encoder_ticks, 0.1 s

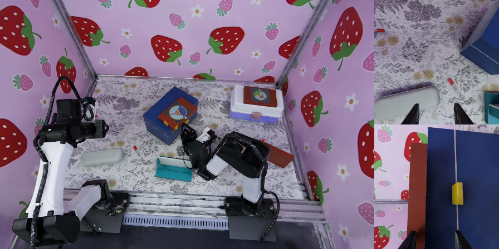R joints 57 107 27 73 36 89, 307 -19 129, 94 34 -9, -6 -11 -99, 42. L joints 9 50 59 -62 11 3, 227 305 233, 60 -11 -80, -1 -99 13, 37. Camera -194 -42 911, 56 1 -83, 4 -100 1
2699,3261,2358,2876,2458,3060,42,2147,2618,2714,1342,2172,2077,37

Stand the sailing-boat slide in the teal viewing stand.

2698,3268,2370,2937,2487,3068,42,2147,2618,2714,1342,2172,2077,38
